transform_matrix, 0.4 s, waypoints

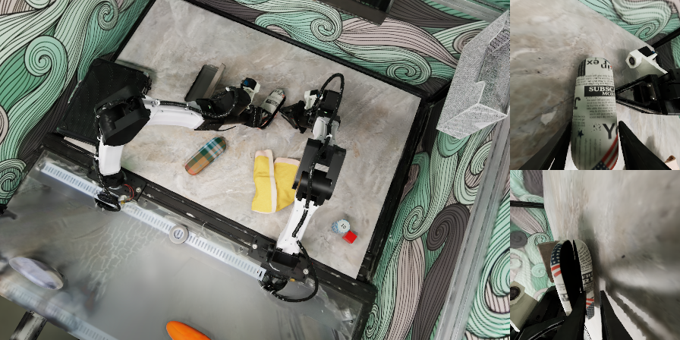R 460 -110 21, 13 83 -55, -10 -54 -83, 18. L 415 -44 43, 59 -46 -66, -11 -86 50, 60. Camera 6 -217 1010, 22 11 -97, 43 -90 0
right matrix: 0.987 -0.102 0.127 0.460 -0.162 -0.541 0.825 -0.110 -0.015 -0.835 -0.551 0.021; gripper: 0.018
left matrix: 0.798 -0.106 0.593 0.415 0.229 -0.857 -0.462 -0.044 0.557 0.504 -0.660 0.043; gripper: 0.060

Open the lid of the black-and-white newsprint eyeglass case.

right matrix: 0.987 -0.121 0.102 0.459 -0.158 -0.746 0.647 -0.104 -0.002 -0.655 -0.755 0.025; gripper: 0.017
left matrix: 0.826 -0.059 0.561 0.416 0.461 -0.502 -0.732 -0.045 0.325 0.863 -0.387 0.059; gripper: 0.043
